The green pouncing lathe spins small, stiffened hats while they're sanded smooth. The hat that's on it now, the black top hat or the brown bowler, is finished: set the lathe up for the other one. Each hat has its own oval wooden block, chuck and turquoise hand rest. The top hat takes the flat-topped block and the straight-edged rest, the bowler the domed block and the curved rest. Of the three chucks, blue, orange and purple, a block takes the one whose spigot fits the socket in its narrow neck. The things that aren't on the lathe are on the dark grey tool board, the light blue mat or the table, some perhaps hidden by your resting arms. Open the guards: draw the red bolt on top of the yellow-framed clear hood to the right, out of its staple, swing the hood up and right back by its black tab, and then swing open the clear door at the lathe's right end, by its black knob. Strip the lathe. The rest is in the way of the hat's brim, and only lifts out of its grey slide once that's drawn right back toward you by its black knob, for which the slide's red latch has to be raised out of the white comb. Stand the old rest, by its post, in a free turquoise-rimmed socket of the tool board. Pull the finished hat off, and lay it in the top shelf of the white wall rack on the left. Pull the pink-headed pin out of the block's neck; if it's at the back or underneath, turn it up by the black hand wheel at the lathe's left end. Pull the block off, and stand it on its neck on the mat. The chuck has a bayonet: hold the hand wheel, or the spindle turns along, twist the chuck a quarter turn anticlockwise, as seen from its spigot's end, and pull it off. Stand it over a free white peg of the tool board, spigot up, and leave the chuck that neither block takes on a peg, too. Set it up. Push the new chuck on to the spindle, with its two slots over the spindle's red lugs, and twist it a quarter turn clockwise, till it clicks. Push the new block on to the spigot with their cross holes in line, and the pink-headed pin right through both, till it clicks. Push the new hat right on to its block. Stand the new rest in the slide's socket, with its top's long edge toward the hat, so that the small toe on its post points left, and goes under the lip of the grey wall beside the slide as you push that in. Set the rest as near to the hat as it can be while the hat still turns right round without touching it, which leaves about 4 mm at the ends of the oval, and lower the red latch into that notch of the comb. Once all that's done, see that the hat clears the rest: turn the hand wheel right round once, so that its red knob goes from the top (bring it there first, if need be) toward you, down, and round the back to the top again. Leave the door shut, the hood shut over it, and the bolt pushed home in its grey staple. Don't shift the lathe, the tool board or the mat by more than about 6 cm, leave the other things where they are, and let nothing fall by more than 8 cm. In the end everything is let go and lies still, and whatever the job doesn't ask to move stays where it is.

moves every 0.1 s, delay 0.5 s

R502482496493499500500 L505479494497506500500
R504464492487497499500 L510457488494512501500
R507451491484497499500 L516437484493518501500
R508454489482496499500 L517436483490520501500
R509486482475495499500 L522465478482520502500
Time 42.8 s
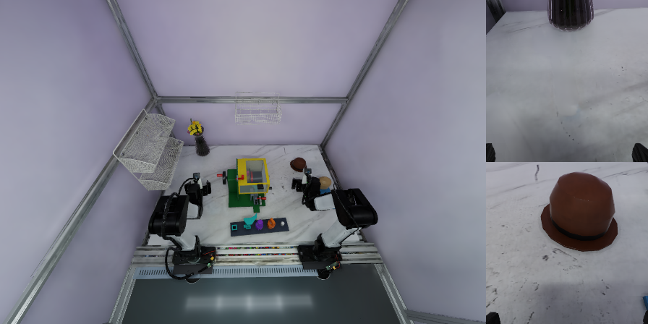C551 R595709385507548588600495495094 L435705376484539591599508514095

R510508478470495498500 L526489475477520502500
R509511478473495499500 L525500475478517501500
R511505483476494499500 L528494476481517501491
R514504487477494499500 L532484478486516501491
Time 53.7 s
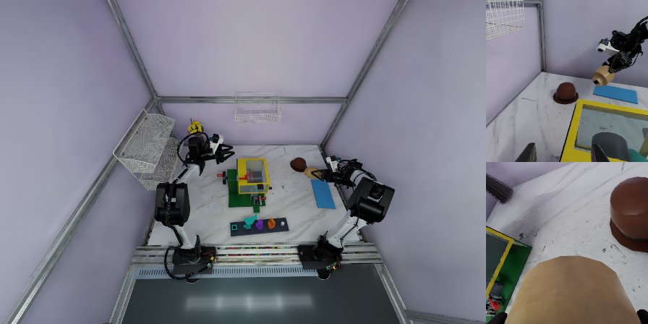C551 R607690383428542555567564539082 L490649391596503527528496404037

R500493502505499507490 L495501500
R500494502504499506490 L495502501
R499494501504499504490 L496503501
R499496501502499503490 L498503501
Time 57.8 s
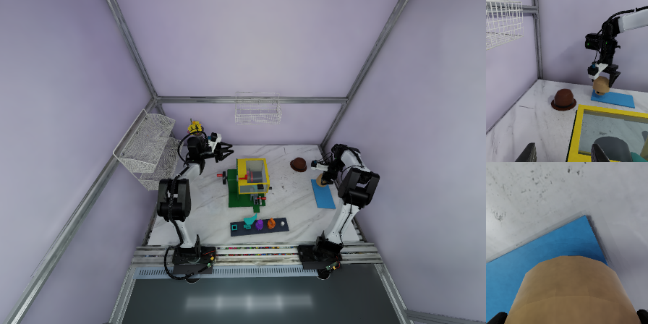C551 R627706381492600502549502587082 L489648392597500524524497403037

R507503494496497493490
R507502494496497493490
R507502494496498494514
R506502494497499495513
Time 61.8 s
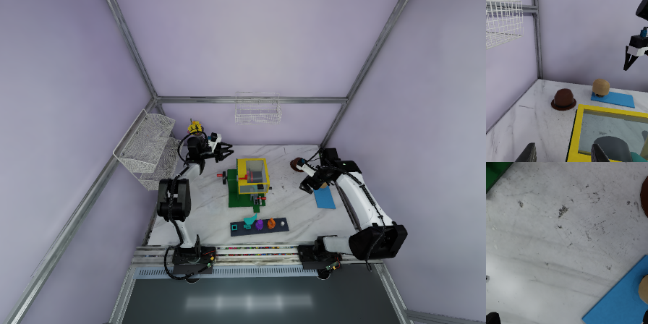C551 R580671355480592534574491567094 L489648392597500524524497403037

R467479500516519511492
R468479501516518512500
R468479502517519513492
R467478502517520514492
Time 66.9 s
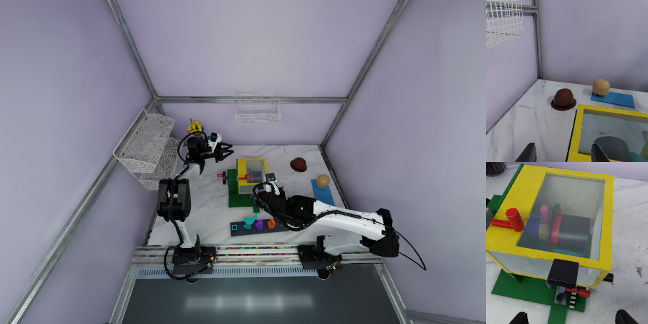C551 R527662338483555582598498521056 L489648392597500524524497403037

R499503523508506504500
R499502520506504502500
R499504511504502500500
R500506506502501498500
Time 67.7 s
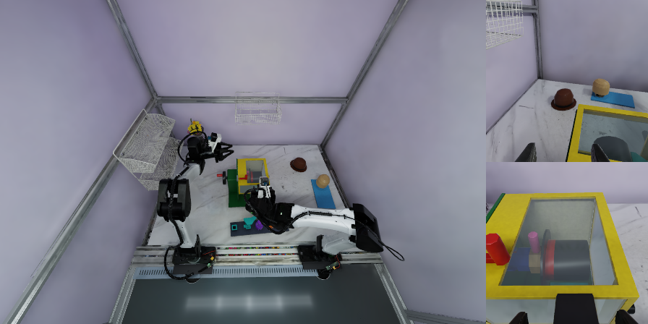C551 R523669348493536593600503506056 L489648392597500524524497403037

R502507502501501498466
R502504501501501499466
R501501501501501500483
R497500500500500501493
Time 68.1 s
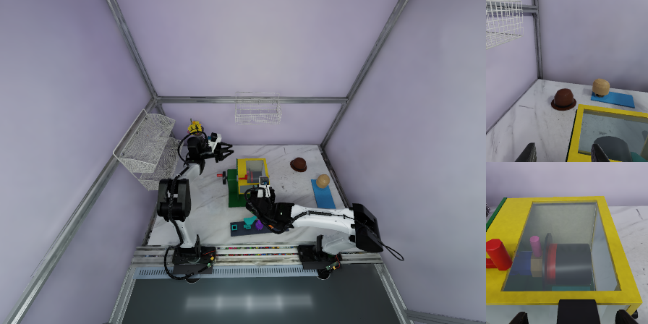C551 R523669349493536593600503506056 L489648392597500524524497403037

R497500500500500501493
R497500501500500501493
R497500500
R497500500
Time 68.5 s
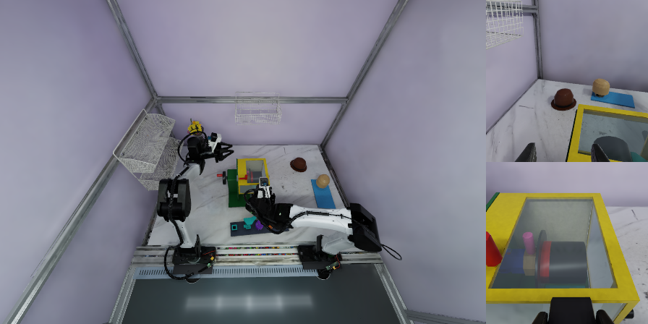C551 R524671349495535594600500505030 L489648392597500524524497403037

R497500500
R497500500
R498491501
R498483502
R498468505
R498454508
R498451509
R498444514503500502490
R498438519505500504490
R497435522506501504490
R497431529508502505490
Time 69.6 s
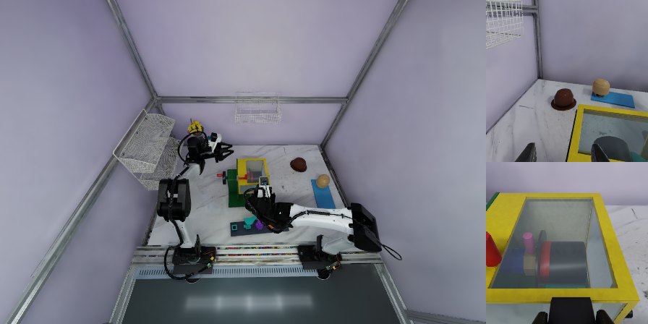C551 R524669349496538593600499505030 L489648392597500524524497403037

R497429535509502506490
R497434536509504507490
R497438541510505508490
R497443545510506509490
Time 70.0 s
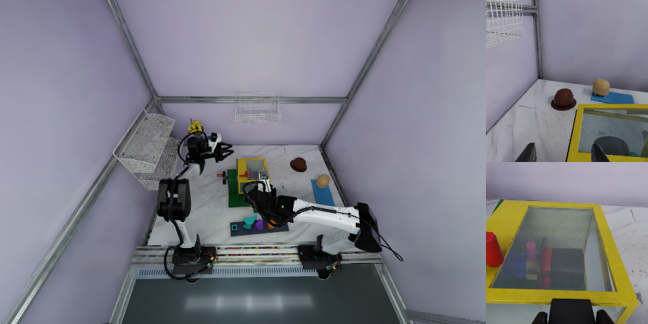C551 R524661350495543590600496508030 L489648392597500524524497403037

R497448545510506509490
R497453548509507509490
R497459550508506507490
R497465547507505505490
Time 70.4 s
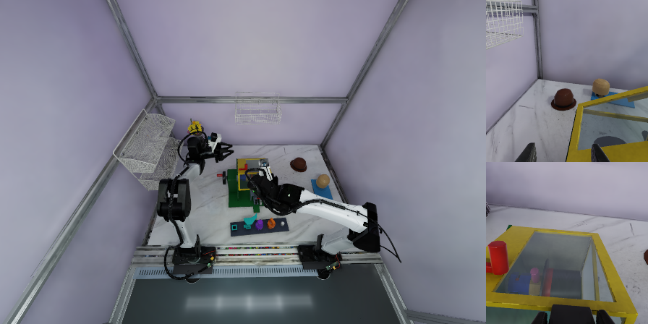C551 R523647357493544590599494511031 L489648392597500524524497403037

R497472547506504503490
R496477548505503501490
R497481544503501500490
R496486545
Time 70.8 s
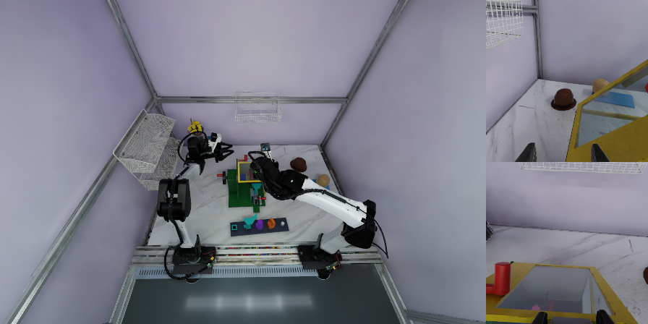C551 R523634368493540591600499508030 L489648392597500524524497403037

R496490547
R496492545
R496496541500499501490
R496499537498499501490
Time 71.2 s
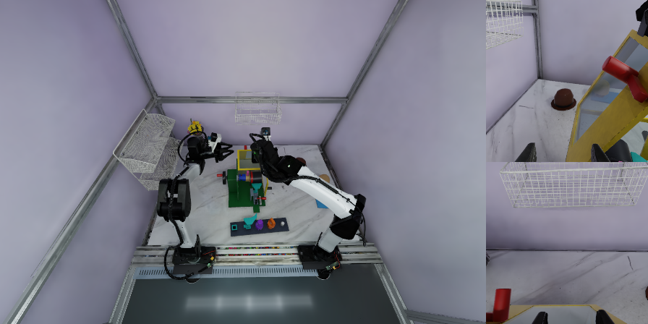C551 R522627382496537593600501504030 L489648392597500524524497403037

R497500526 L509500503
R497501516 L517500504
R497501507 L521499507
R497501506 L517499507
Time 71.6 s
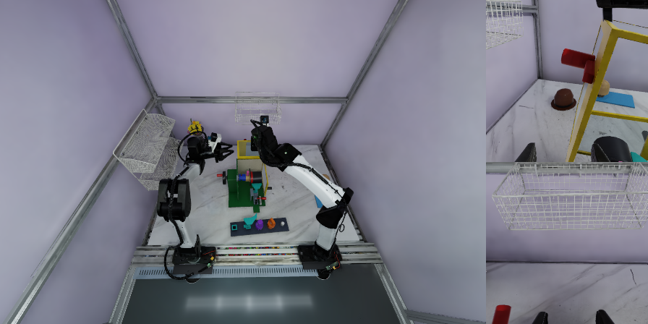C551 R522624394496537593600501504030 L489648392597500524524497403037

R498501506 L514499509
R498501506 L510499510
R498501506 L511499510
R497501505 L512499508
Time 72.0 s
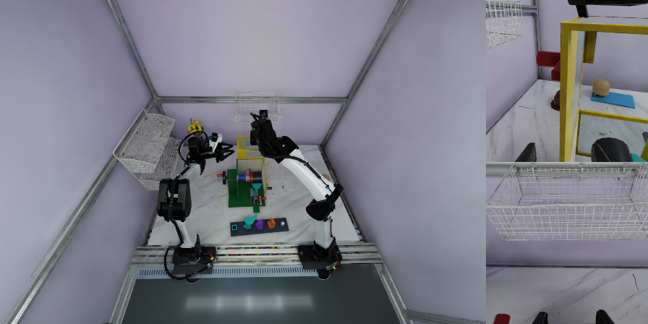C551 R522624399496539592600501504030 L492648392597500523523497403037

R498501504 L512500508
R498501503 L511499508
R498501502 L510499509
R498501502 L508499507
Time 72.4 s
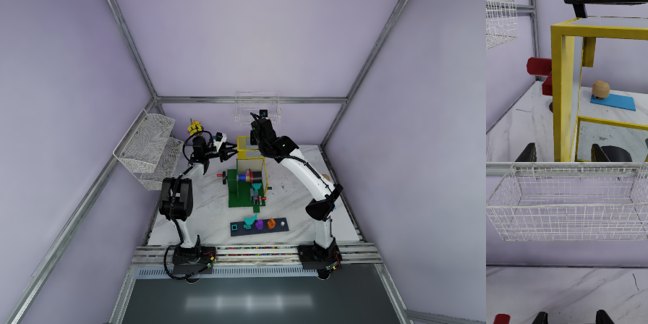C551 R522624400496539592600501504030 L496648393597500524524498403037

R498501501 L505500507
R498501501 L503500506
R498501500 L502500506499499500478
R498501500 L502499505499499500478
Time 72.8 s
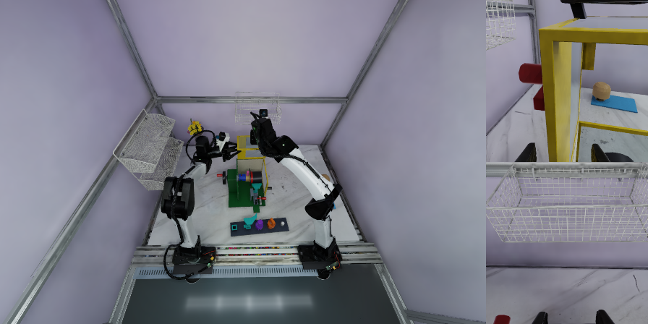C551 R522624401495539592600501505030 L499648394597500523523498403037

L502499505500499500488
L502499504
L502501502
hold
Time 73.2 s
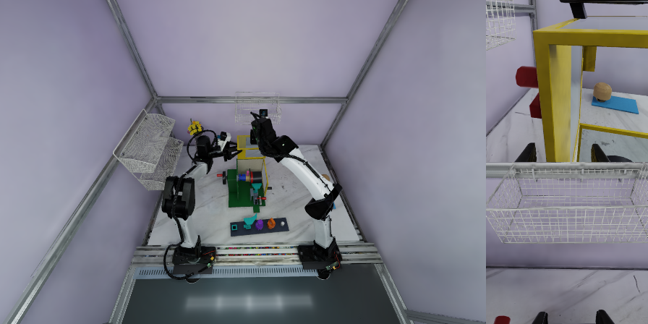C551 R522624401495538592600501505030 L500648394597500524524497403028

R499501499499500500527
R499500499499500500527
R500500497499500499517
R503493494
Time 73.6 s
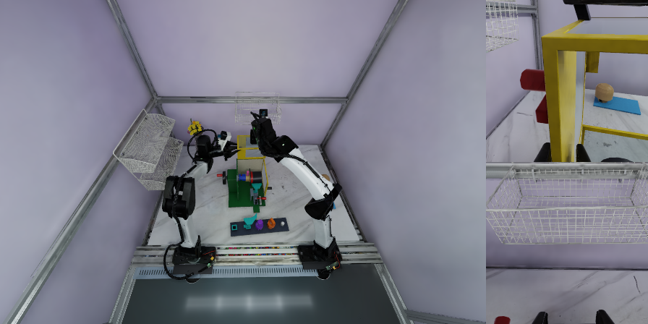C551 R522624401495538592600501504030 L500648395597500525525497403017

R505489492
R505489493
R505491494
R505493495
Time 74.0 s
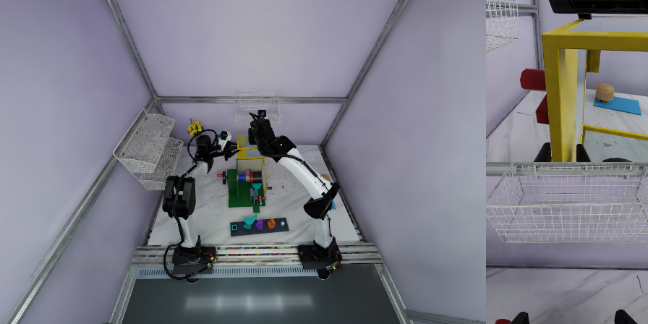C551 R520627403495539592600501505055 L500648395597500525525497403017

R504495496
R504494496
R504494497
R503494498
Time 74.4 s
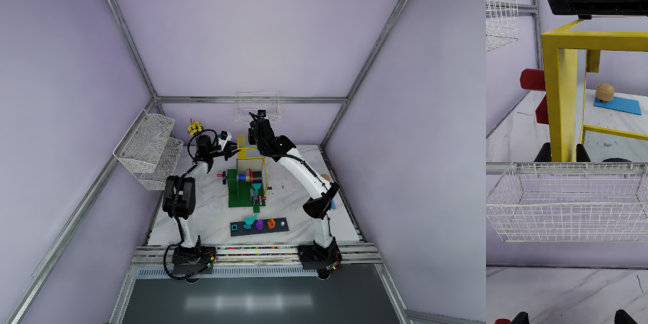C551 R521626402495539592600501505055 L500648395597500525525497403017

R502498499
R500502501
R499504502
R498504501
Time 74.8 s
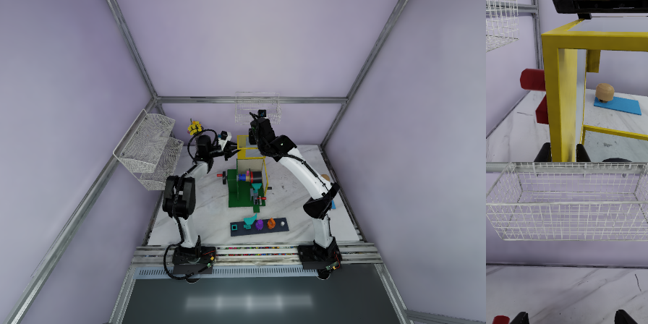C551 R521625402495540592600501505055 L500648395597500525525497403017

R498504501
R498504501
R498504501
R498504501
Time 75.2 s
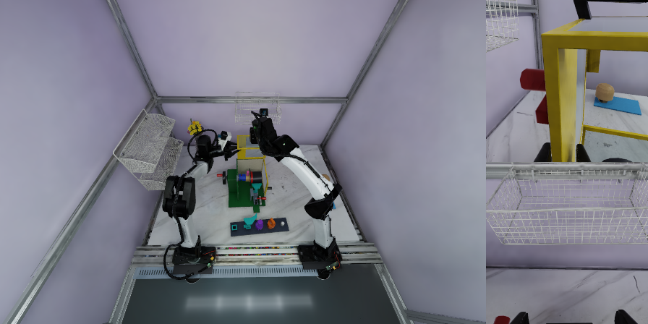C551 R522624401495539592600501504055 L500648395597500525525497403017

R498503501
R498501501
hold
hold
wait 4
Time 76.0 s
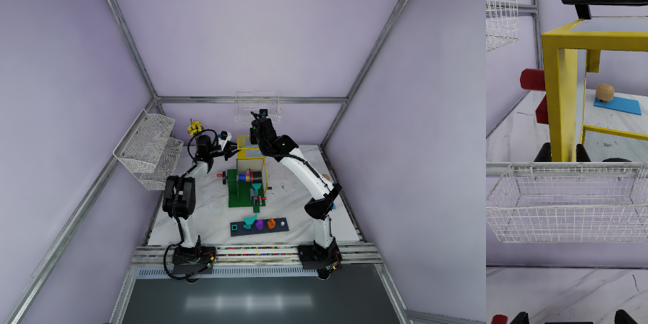C551 R522624401496539592600501504055 L500648395597500525525497403017

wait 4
R499502501
R499502501
hold
R501495486
R502489472
R503487468
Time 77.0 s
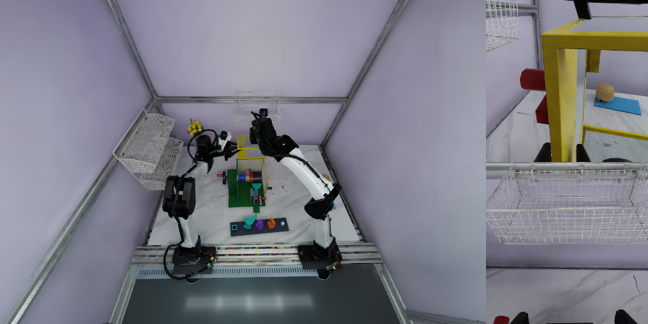C551 R522624401495539592600501504055 L500648395597500525525497403017

R513483459500500503500
R522481455501500506500
R521482462501500507500
R523484465503500512500
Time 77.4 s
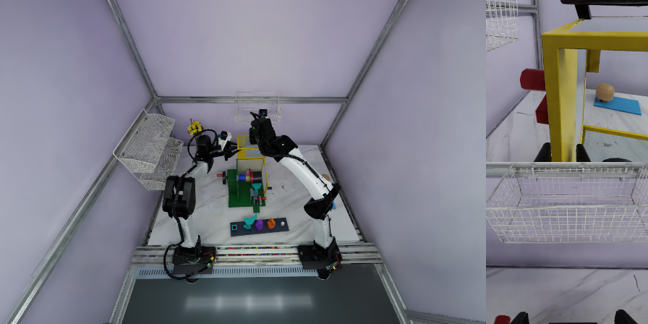C551 R520625400495539592600501505055 L500648395597500525525497403017

R525493467503499515500
R524503468501499513500
R522499467502497517500
R521497466503495520500
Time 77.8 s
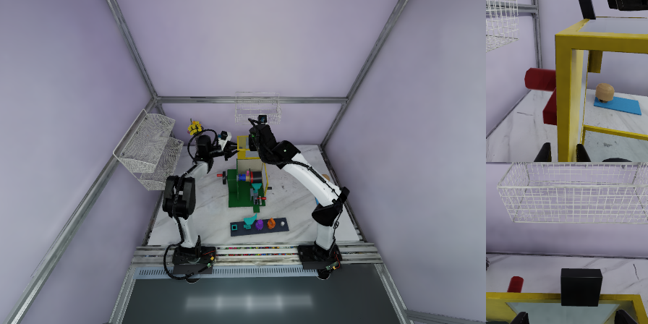C551 R522624387493541591600502507055 L500648395597500525525497403017

R516499473502496516500
R514500475501495517500
R512504477500495519500
R515518474497494519500
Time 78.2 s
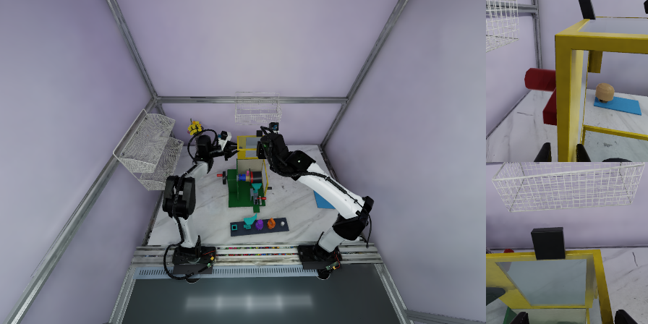C551 R529625378489539591599512507055 L500648395597500525525497403017

R516518474496494521500
R514519477496494523500
R513522479494494524500
R510529481492493525500
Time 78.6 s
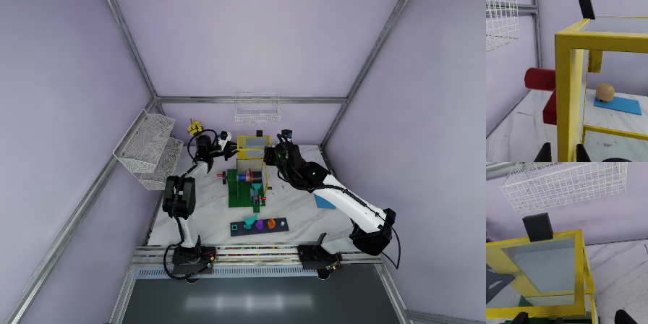C551 R534628370480537591596527510055 L500648395597500525525497403017

R507532483491492525500
R504534485491492526500
R501534486490491526500
R499532487490491525495
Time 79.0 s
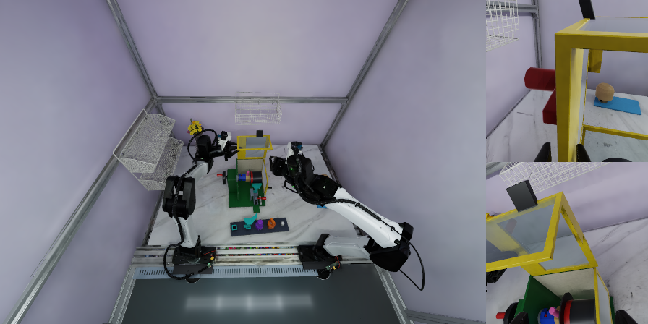C551 R540636362470537588588545512055 L500648395597500525525497403017

R498529488491491525495
R498527488492491524495
R498527488492491524500
R498526488492490524500
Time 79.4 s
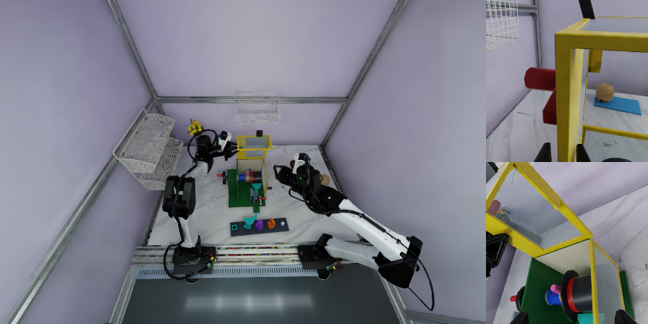C551 R544650358459539582576565508055 L500648395597500525525497403017

R498525487493490524500
R497525487493490524500
R497523486494490524500
R497519488495490523500
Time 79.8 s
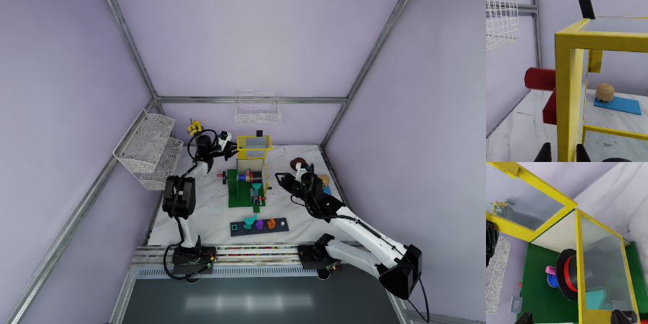C551 R546662356448538576560580501049 L500648395597500525525497403017

R496515489496491520500
R495511490497492517500
R495502491500493513500
R497500492501494511495
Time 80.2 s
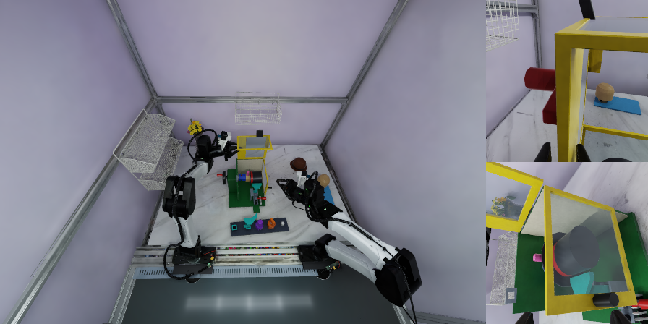C551 R548675354437535570543590493049 L500648395597500525525497403017

R499501493501495509495
R500506493500495508500
R500508492499496507500
R500506492500496507500
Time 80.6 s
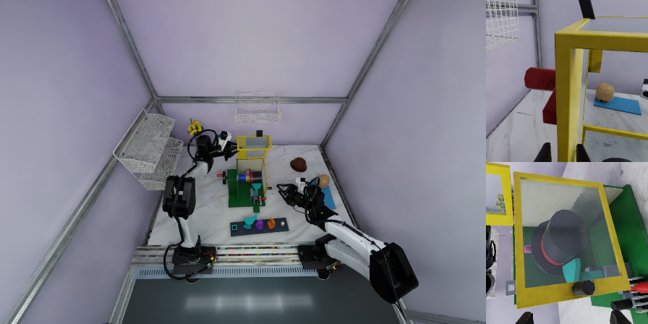C551 R548682352429529564528595487049 L500648395597500525525497403017

R500505492500496506500
R501505493500496506500
R501503493501496505500
R501501493502497503500
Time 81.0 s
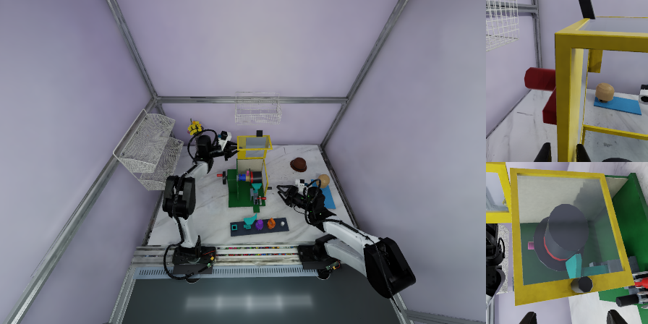C551 R548684352426525562521597485045 L500648395597500525525497403017

R500499493502497502500
R500499494502497501500
R500500493
R501502494
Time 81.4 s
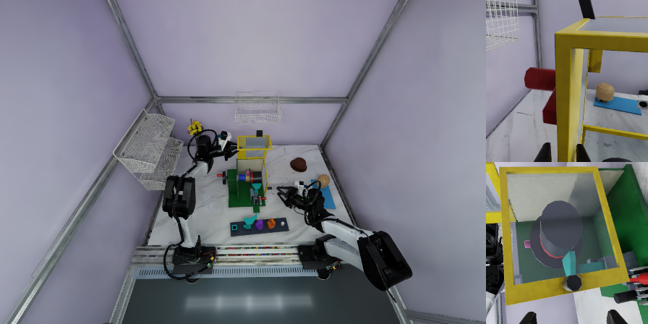C551 R548687352424523561516597483045 L500648395597500525525497403017

R501502495
R501500496
R500498498
R500498499
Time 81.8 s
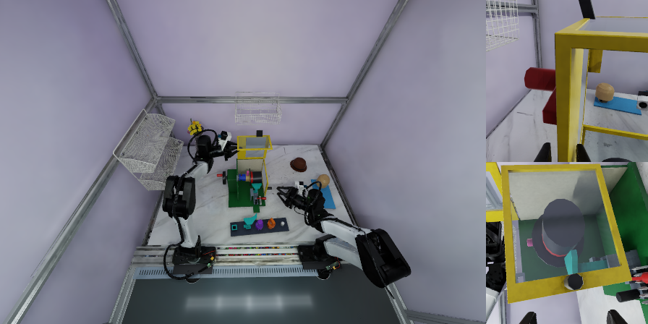C551 R548686351423521560514598485045 L500648395597500525525497403017

hold
hold
hold
R492504508 L500500504495500499500
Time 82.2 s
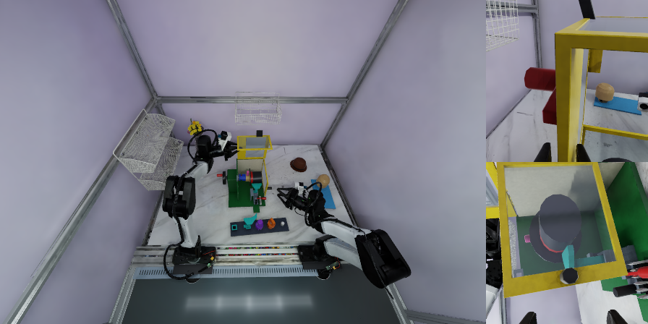C551 R548686350422520559514598485045 L500648395597500525525497403017

R483507517501500499500 L499501508490500499500
R477507523 L499501512486500499500
R474498527504502501500 L499501516483500499500
R480486526508503502500 L499503518481500499500
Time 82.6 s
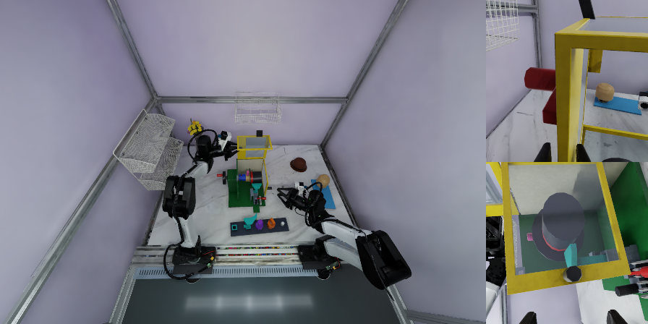C551 R548686350422520559514598486045 L500648395597500525525497403017

R485485522507503503500 L498504518480499500500
R492489516504504503500 L497505517480499500500
R495491511502503502500 L497506517480499500500
R496493508501502502500 L497508516480499500500
